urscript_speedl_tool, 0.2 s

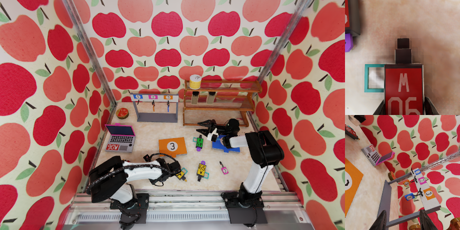R 157 690 482, -99 -4 13, 10 -90 42, 43. L -111 861 273, -32 88 36, 77 2 64, 44. Camera 889, 0 77 64, 100 0 0

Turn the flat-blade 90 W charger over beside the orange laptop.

speedl(in_tool([0.000, 0.000, 0.000, 0.00, 0.00, 0.00]), a=5) # right
rq_move(139) # right
speedl(in_tool([0.000, 0.004, -0.001, 0.02, -0.01, -0.02]), a=5) # left
rq_move(255) # left
